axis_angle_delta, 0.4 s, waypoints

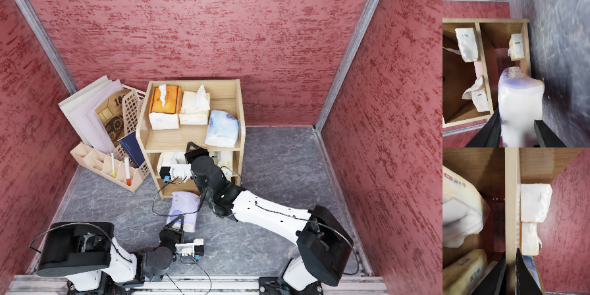R 350 14 318, 92 37 -9, 8 3 100, 14. L 193 59 95, 94 -30 -18, -16 9 -98, 37. Camera -139 -87 905, 64 1 -77, 1 -100 0

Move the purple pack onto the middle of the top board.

right position: -0.1 -0.1 -0.1; rotation: -0.40 0.14 -0.90 0.2; gripper: 4.5
left position: -0.9 2.7 2.2; rotation: -0.33 0.29 -0.90 2.6; gripper: 3.2
